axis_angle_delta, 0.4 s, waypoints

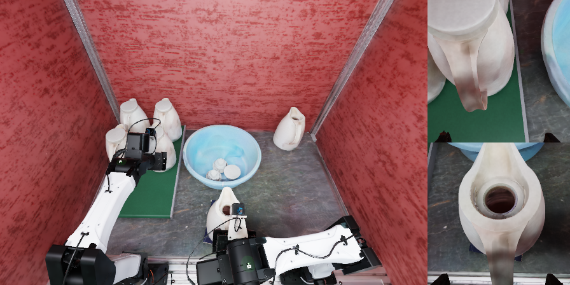R 75 -8 239, 69 3 -73, -1 -100 -5, 67. L 360 271 236, 70 -5 -71, -8 -100 -1, 67. Camera -125 66 867, 67 -3 -74, -2 -100 3

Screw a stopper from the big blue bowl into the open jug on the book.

right position: 6.5 -1.1 3.0; rotation: -0.33 0.80 0.51 13.8; gripper: 6.8
left position: -6.5 -4.8 0.1; rotation: -0.44 0.75 0.49 3.1; gripper: 6.8
